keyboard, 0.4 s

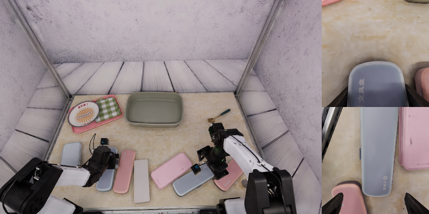R 203 801 311, -18 98 -10, -47 0 88, 90. L -277 875 409, 1 71 71, 100 -1 -1, 74. Camera 890, -1 76 65, 100 1 0

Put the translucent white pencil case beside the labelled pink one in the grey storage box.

L> d1 r25 w5 x41
